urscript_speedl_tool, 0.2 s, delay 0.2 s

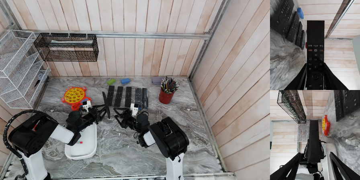R -83 751 449, -84 3 54, 1 100 -3, 75. L -148 749 480, 73 3 69, 1 -100 4, 41. Camera 879, 3 77 64, 100 -3 0

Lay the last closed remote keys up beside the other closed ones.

speedl(in_tool([0.009, 0.000, -0.098, -0.52, 0.08, -0.41]), a=5) # right
rq_move(93) # right
speedl(in_tool([0.065, -0.002, 0.006, 0.44, 0.16, 0.44]), a=5) # left
rq_move(180) # left
